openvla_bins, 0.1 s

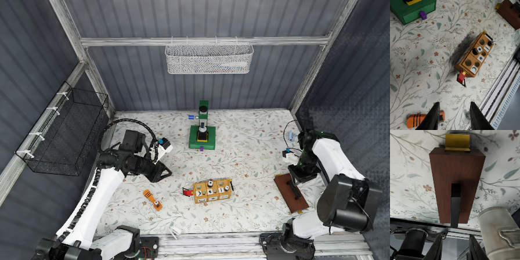R 436 218 795, 8 78 63, 96 -24 17, 33. L -113 159 731, 58 32 75, 66 34 -67, 35. Camera 880, -1 -63 -77

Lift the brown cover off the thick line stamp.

129 129 129 128 129 130 91 128 128 128 128 128 128 98
